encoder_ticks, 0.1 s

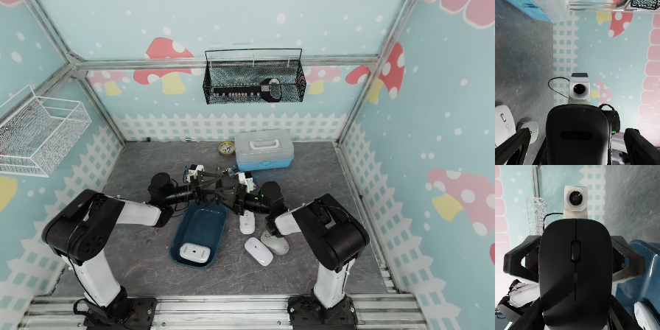R joints 29 107 38 67 -47 90, 315 12 171, 24 97 -2, -3 -2 -100, 56. L joints -21 110 42 65 54 -90, 356 25 170, 27 -96 -2, 3 -1 100, 92. Camera -53 -78 797, 63 0 -78, 0 -100 0
2383,3261,2481,2810,1515,3075,56,1809,3295,2530,2788,2660,1023,92

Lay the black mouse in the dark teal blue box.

2383,3261,2482,2815,1516,3070,14,1808,3297,2527,2808,2655,1018,92
